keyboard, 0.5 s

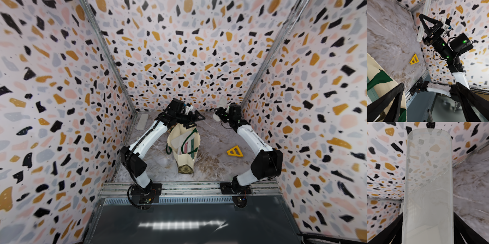R 280 615 607, -26 47 84, 72 67 -16, 75. L 106 533 449, 90 39 16, 42 -89 -20, 93. Camera 885, 1 77 64, 100 -1 0

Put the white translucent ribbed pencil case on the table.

R> d113 f75 w54 k12 q2 l19 x5 L> d13 f13 s54 i11 q5 j23 x5
